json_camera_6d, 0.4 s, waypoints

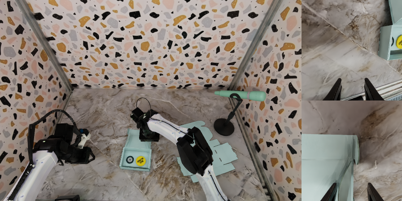R 0 216 892, 8 55 83, 100 0 -9, 47. L -287 268 748, 30 45 84, 95 -12 -27, 34. Camera 859, -1 -65 -76
{"right": {"position": [0.000, 0.216, 0.892], "rotation": [0.049, -0.834, 0.550, 0.996, -0.002, -0.092], "gripper": 0.047}, "left": {"position": [-0.287, 0.268, 0.748], "rotation": [0.021, -0.883, 0.469, 0.954, -0.123, -0.275], "gripper": 0.034}}

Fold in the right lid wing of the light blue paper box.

{"right": {"position": [0.005, 0.197, 0.878], "rotation": [0.056, -0.853, 0.519, 0.997, 0.016, -0.081], "gripper": 0.047}, "left": {"position": [-0.287, 0.268, 0.748], "rotation": [0.022, -0.883, 0.470, 0.953, -0.123, -0.276], "gripper": 0.034}}
